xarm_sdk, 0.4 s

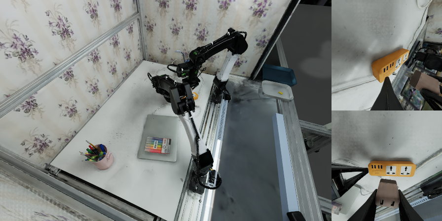R 196 -156 115, 5 -4 -100, -66 -75 0, 42. L 258 -117 57, -51 -51 -70, -45 -54 72, 0. Camera 82 574 770, 23 -59 -77, -93 -36 0
right.set_servo_cartesian([196.0, -155.8, 114.8, -179.8, -3.9, -41.2])
right.set_gripper_position(375)
left.set_servo_cartesian([257.9, -117.0, 56.8, 134.1, 2.4, -42.3])
left.set_gripper_position(0)

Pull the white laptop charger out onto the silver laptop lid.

right.set_servo_cartesian([220.9, -81.7, 122.1, -170.2, -26.8, -24.6])
right.set_gripper_position(0)
left.set_servo_cartesian([291.5, -4.4, 85.0, 140.9, 2.3, -24.4])
